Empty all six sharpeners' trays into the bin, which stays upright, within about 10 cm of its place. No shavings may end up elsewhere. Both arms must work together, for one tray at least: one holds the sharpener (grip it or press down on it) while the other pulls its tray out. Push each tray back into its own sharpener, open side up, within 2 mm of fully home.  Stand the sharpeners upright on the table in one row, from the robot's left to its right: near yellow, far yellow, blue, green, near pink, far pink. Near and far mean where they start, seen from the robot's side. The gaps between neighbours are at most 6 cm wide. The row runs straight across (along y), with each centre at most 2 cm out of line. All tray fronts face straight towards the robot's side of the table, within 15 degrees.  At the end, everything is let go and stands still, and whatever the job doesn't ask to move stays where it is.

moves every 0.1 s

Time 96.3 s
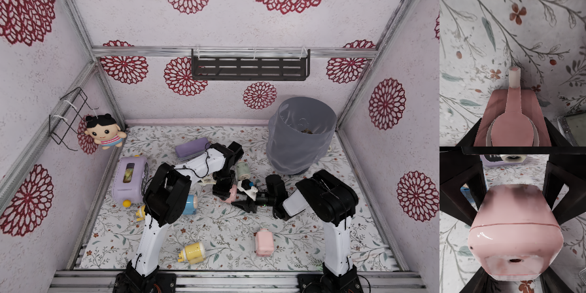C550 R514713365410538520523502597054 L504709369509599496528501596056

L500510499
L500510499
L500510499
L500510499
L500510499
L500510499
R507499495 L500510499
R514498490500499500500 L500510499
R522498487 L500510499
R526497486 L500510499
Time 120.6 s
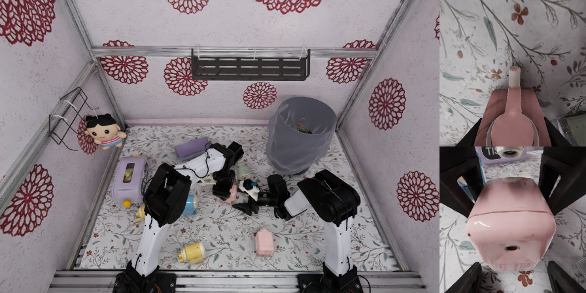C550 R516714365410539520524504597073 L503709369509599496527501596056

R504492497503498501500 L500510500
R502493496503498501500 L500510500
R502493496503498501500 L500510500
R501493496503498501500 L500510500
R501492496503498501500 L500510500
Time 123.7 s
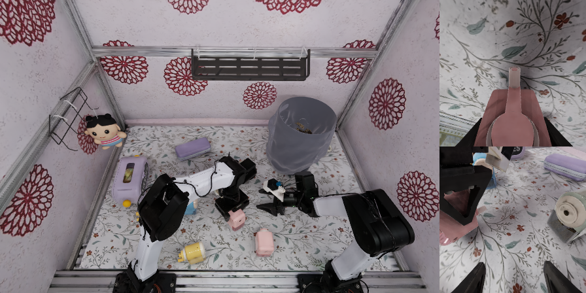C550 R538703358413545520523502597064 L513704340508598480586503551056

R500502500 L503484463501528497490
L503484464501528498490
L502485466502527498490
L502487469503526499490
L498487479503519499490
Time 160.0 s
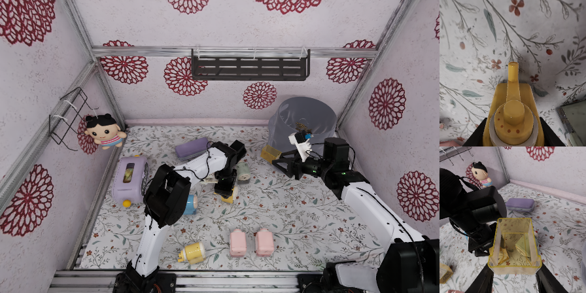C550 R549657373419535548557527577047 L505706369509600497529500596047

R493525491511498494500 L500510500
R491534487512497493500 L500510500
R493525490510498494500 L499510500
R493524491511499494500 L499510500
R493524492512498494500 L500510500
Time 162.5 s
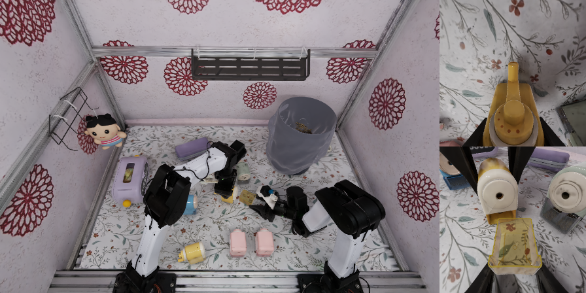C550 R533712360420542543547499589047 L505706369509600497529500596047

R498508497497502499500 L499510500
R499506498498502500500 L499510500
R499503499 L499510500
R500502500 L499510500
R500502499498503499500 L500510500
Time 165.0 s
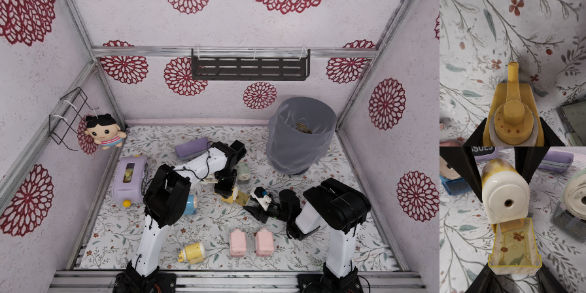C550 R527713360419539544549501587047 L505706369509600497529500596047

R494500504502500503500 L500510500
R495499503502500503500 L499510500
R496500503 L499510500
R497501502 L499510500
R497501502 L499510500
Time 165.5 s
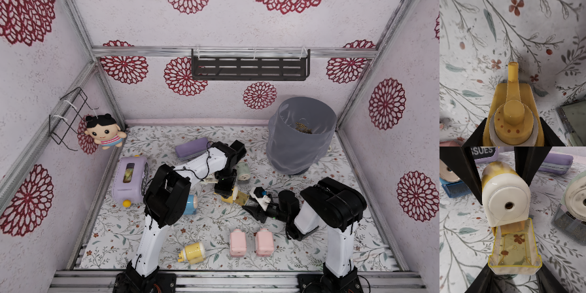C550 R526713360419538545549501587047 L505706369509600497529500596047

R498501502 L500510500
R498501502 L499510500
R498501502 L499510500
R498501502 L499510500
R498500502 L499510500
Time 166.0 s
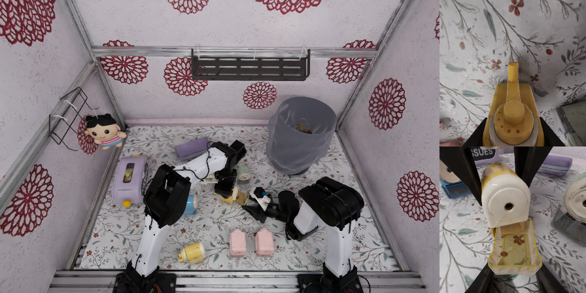C550 R526713360419536545549501587047 L505706369509600497529500596047

R499501501 L499510500
L500510500
L500510500
L499510500
L499510500
L499510500
L499510500
R500500496 L500510500
R500500493 L500510500
R499500488 L499510500
R498500483 L499510500
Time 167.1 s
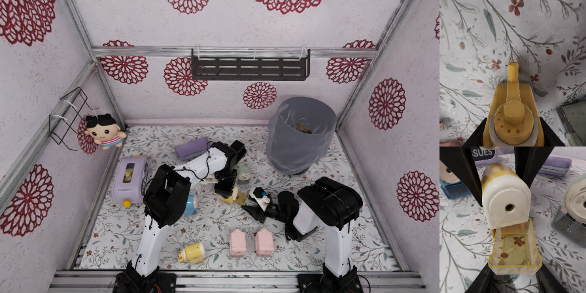C550 R526713360419536546549500587047 L505706369509600497529500596047

R498500485 L499510500
R498501488 L500510500
R500501492 L499510500
R500501493 L499510500
R500501493 L499510500
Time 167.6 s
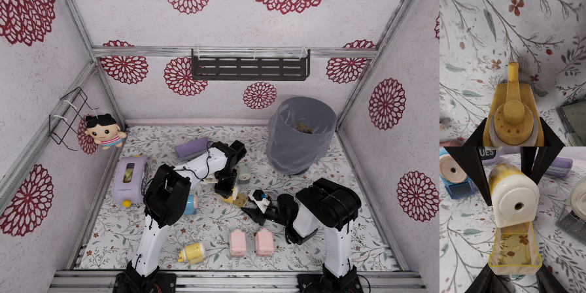C550 R525713358419536547550500587047 L505706369509600497529500596047

R498502492498497499500 L500510500
R497503492498497499500 L500510500
R495503493498493499500 L499510500
R494504494498489499500 L499510500
R493503497498488499500 L500510500
R494503499498488499500 L499510500
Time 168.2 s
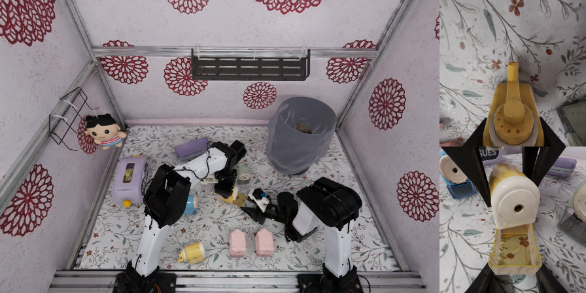C550 R524713359417536543547500588047 L505706369509600497529500596047

R495502500499489499500 L499510500
R497502500499490499500 L499510500
R497501500499492499500 L500510500
R498501499499494499500 L499510500
R499501498500495499500 L499510500
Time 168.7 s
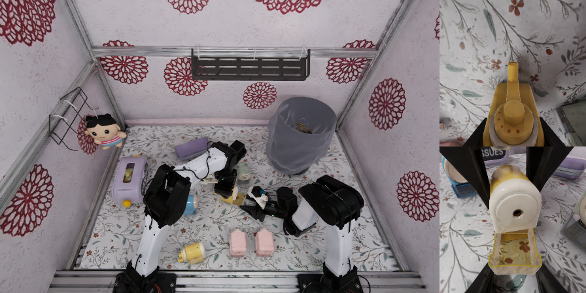C550 R524713361415536537541501591047 L505706369509600497529500596047

R500501497500496500500 L499510500
R500501497500496500500 L499510500
R500501497499497500500 L500510500
R499501497499497500500 L500510500
R499501496499497500500 L499510500
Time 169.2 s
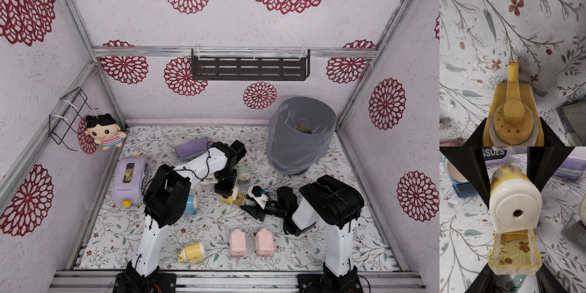C550 R524713361414536537539501592047 L505706369509600497529500596047

R499501497 L499510500
R500501497 L499510500
R499501497 L500510500
R499501497 L500510500
R499501497 L499510500
R499501497 L499510500
R496502499498493499500 L500510500
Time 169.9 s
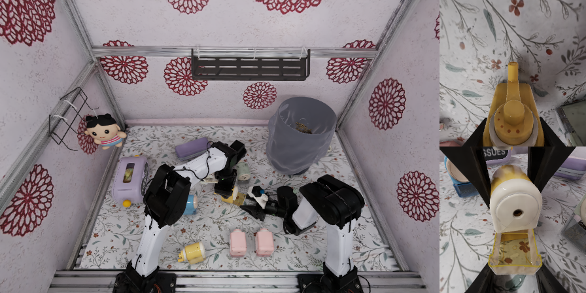C550 R524713361414536535538501592047 L505706369509600497529500596047

R493503500497488498500 L500510500
R487502505498487498500 L500510500
R483501508499489499500 L499510500
R482501508499493499500 L500510500
R481501509500495500500 L499510500
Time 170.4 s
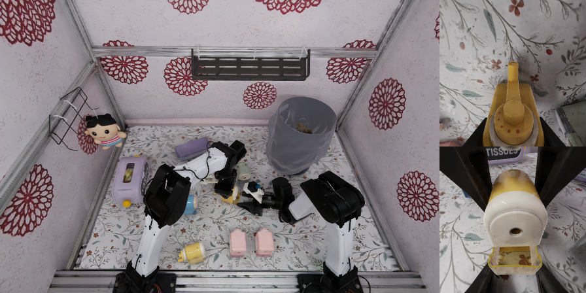C550 R519713364410538523525502597047 L505706369509600497529500596047

R482500507 L499510500
R483500507 L500510500
R489500505 L500510500
R492500504 L500510500
R495500503 L500510500
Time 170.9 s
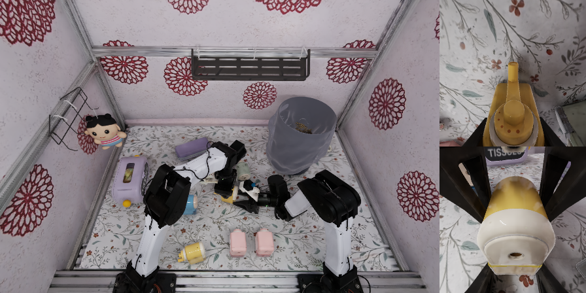C550 R516713365410538520523502597047 L505706369509600497529500596047

R495500503 L500510500
R497500503 L500510500
R500500502 L500510500
R500500502 L500510500
L500510500
R500500502501502500519 L500510500
R500500502501502500519 L500510500
R501500503501502500512 L500510500
R503498507502503501500 L500510500
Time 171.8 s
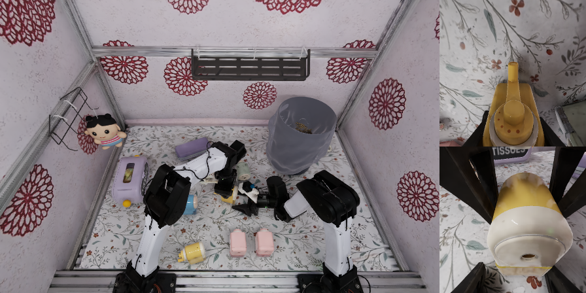C550 R515714363410538519521503598065 L505706369509600497529500596047

R503497508502503501500 L500510500
R502497507503503501500 L500510500
R504495505503502500500 L500510500
R506495503 L500510500
R507495502 L500510500
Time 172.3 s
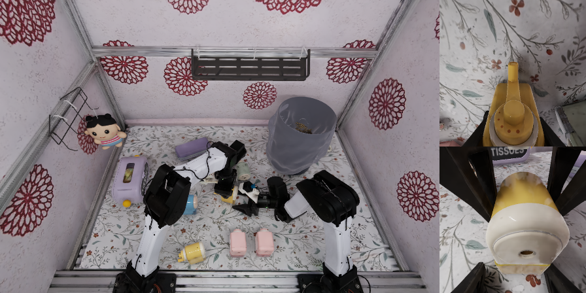C550 R516714363410538519522503597065 L505706369509600497529500596047

R508493503 L500510500
R509490503 L500510500
R509488502 L500510500
R506488501 L500510500
R502489501503499501500 L500510500
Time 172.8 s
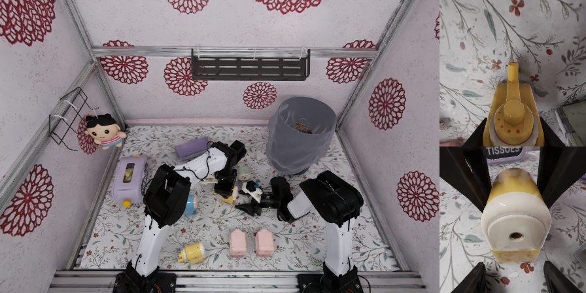C550 R518714364410538522525503597065 L505706369509600497529500596047

R501491500503499501500 L500510500
R501492500 L500510500
R500492500 L500510500
R500491501503498501500 L500510500
R500491501503498501500 L500510500
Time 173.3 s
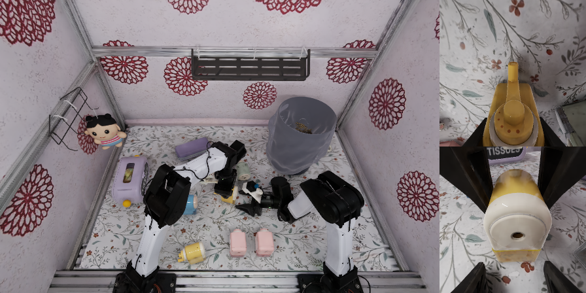C550 R519713363410538522524503597065 L505706369509600497529500596047

R500493501 L500510500
R499497500 L500510500
L500510500
L500510500
L500510500
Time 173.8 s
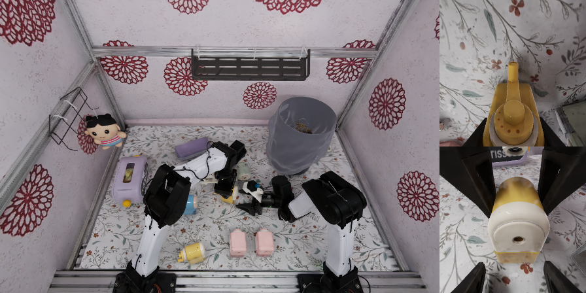C550 R519712363410537521523501597065 L505706369509600497529500596047

L500510500
R499499501 L500510500
R499499501 L500510500
L500510500
L500510500
R508498496499500499500 L499499498498500500490
R517497491498499499500 L498489496497500499490
R530493487497499497500 L499480497497501498490
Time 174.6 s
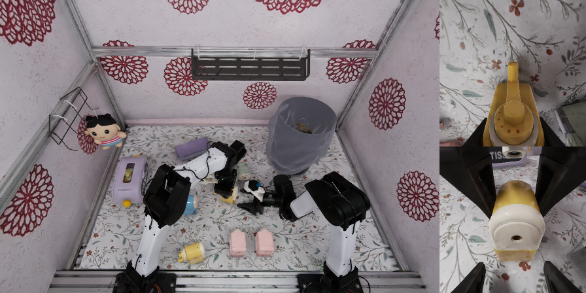C550 R521710363410537521523501597065 L505706368509600497529500596047

R539493482495498495500 L499471498498502497490
R531498483495498494500 L499471499498502497490
R528499481495497494500 L499464498499506496490
R529502479493498493500 L497456497500509495490
R527501481494498495500 L495446496501513494490
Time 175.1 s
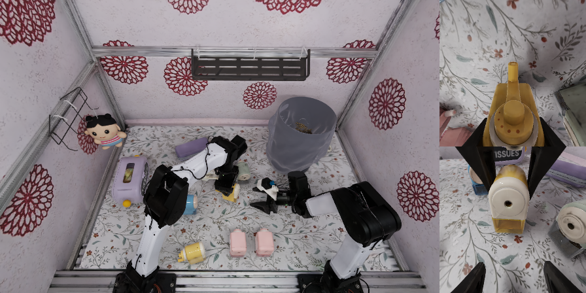C550 R533703361412542522524499597065 L507699368512599495536501593047

R523499487496500496500 L492439496502516493490
R513504488495499497500 L490444495502514493490
R507508488495499498500 L479448487502516493490
R504508490495499499500 L470452478502519494490
R502506493496499499500 L470458477502517495490
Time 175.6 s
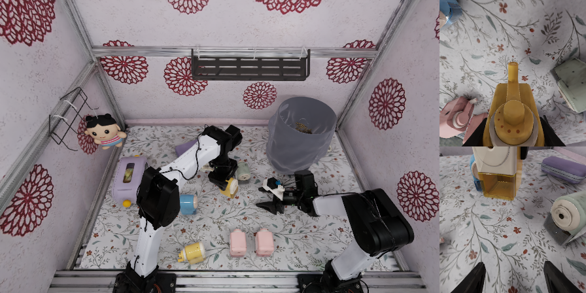C550 R538702360413544522524500597065 L503686366516598493553497585047

R502506493497499500500 L466467474502517496490
R502505494 L464477472501517497490
R502504495 L464484472500516497490
R501504495 L463483473501516497490
R501504496 L463482473502516497490
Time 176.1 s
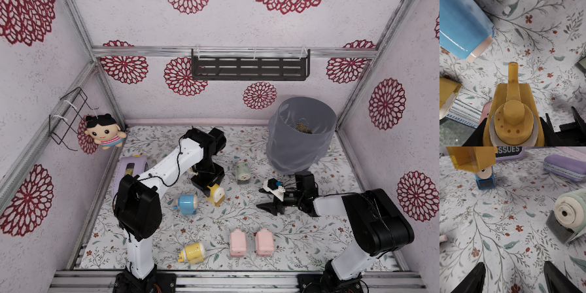C550 R538702359413544521523501597065 L491683356515598488569498573047

R500503497 L465483473502516498490
R500502499 L464484472503516498490
L462485471503516499490
L463487471504516500490
L462486472505516500490
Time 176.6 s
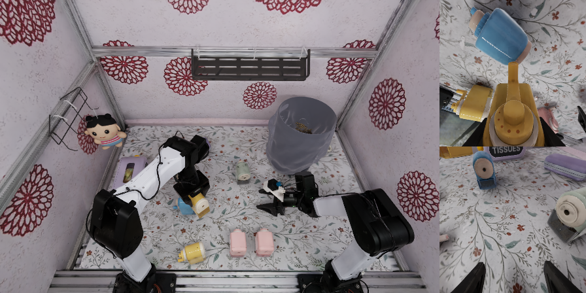C550 R538703358413544520523501597065 L479681345514598486581497559047

L461487472506517501490
L461489473506516502490
L460489472508516503490
L459490471509517504490
L461491473509516504490
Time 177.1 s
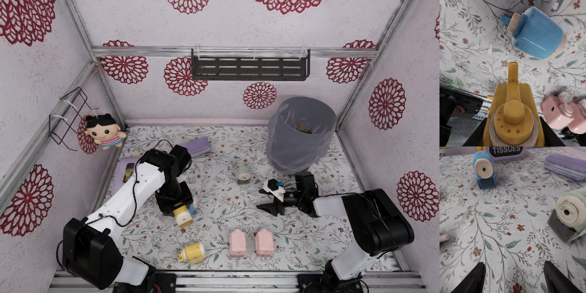C550 R538703358413545520523501597065 L465680334510599491591494542047

L460491473509516504490
L460493472510517505490
L466494476508514504490
L468497477507514504490
L470501480506514504490
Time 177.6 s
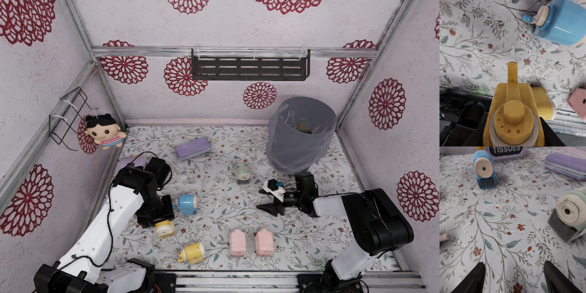C550 R538703358413545520523502597065 L453679325507600500596493526047

L473507482504513504490
L478509484504513504490
L484510489503511503490
L487512493502510503490
L490513499502508502490
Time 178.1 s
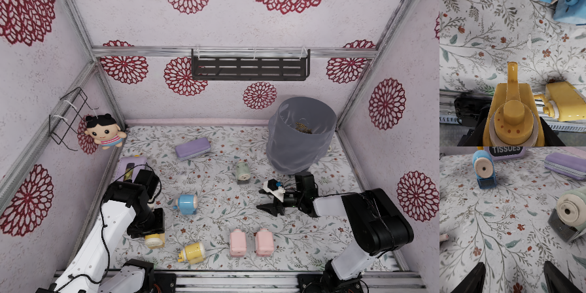C550 R538703358413545520523502597065 L447686318504600498599497513047

L492514501502508502490
L493514503502507502490
L495514504502506502490
L496515505501505502490
L496515506501505502490
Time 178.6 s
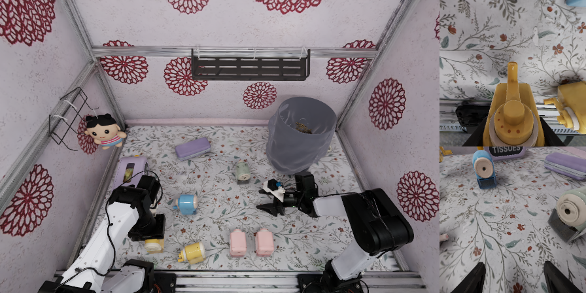C550 R538703358413545520523502597065 L446694317502600494600499505047

L497509506501504501490
L497507506502503501490
L497507506502503501490
L497508504501503501490
L497505503
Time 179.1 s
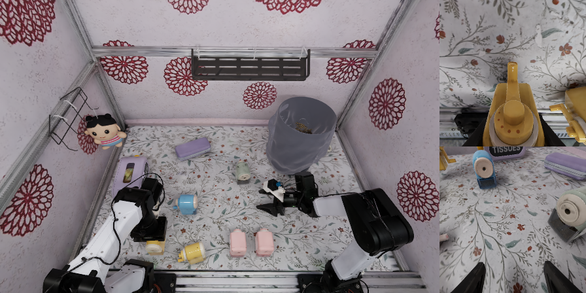C550 R538703358413545520523502597065 L446699317501600491600499500047

L497503503502502501490
L497503503501501501490
L497505501500502501490
L497506501499502502490
L497503501
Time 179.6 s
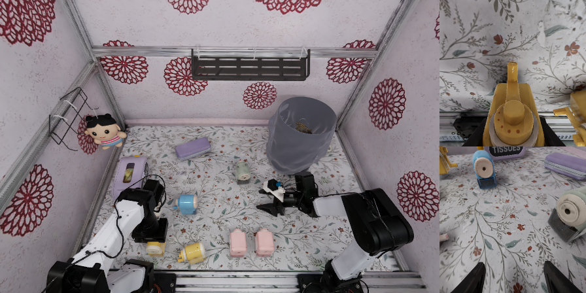C550 R538703358413545520523502597065 L446702317500599489600500498047

L497500502
L497497503
L498497502
L498497501
L498497501
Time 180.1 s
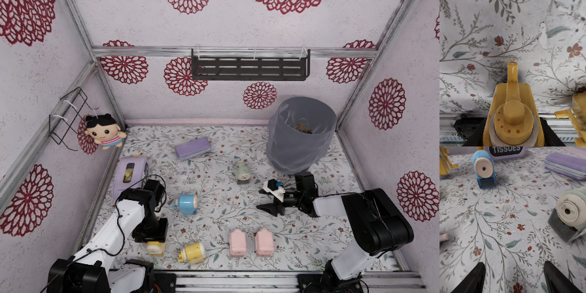C550 R538703358413545520523502597065 L445703317499599489600500497047

L498497501
L498497501
L499497501
L500497500
L500498500
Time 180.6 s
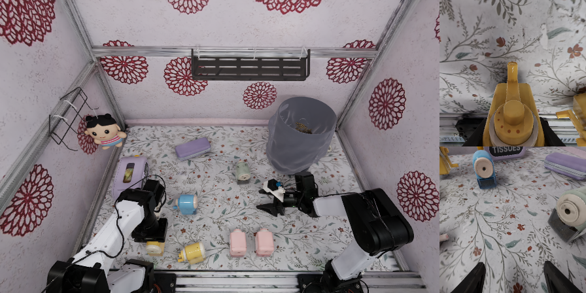C550 R538703358413545520523502597065 L445702318499599490600501497047

hold
hold
hold
hold
hold
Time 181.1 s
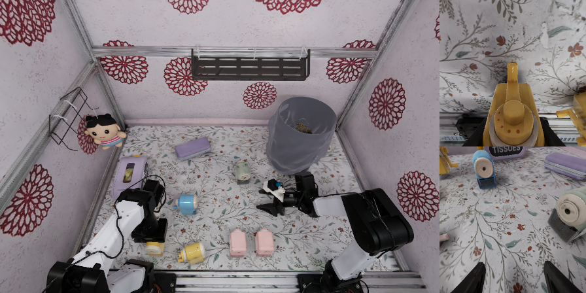C550 R538703358413545520523502597065 L445702317499599490600501497047

hold
L500499501
L500499502
L500499501
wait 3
L500502501
L501505502501500499490
L501507501
L500509501
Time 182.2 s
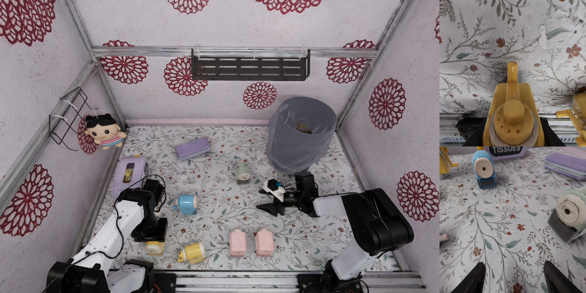C550 R538703358413545520523502597065 L445702318499600491600501496047

L500511500
L500512499
L500512498
L500511498
L500510497499499500519
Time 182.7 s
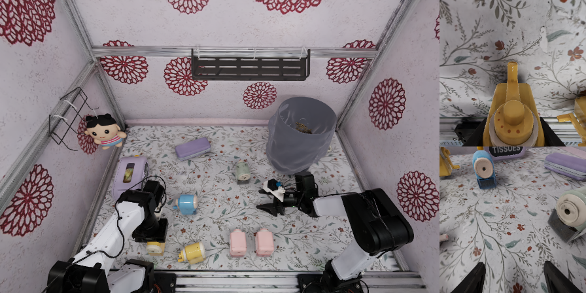C550 R538703358413545520523502597065 L445704318499600491600501496049

L500508498499499500519
L500508498499499500514
L500508498
L500508497
L500506497
